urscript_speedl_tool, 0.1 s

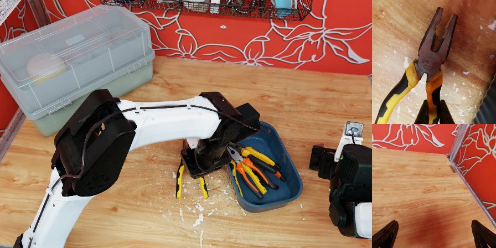R 398 625 418, 42 37 83, 91 -21 -36, 95. L 41 670 386, -14 98 12, 91 7 42, 15. Camera 724, 1 78 63, 100 -1 0

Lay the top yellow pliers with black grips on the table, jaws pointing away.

speedl(in_tool([0.000, 0.000, 0.000, 0.00, 0.00, 0.00]), a=5) # right
rq_move(2) # right
speedl(in_tool([-0.002, 0.003, -0.006, 0.00, 0.00, 0.00]), a=5) # left
rq_move(255) # left
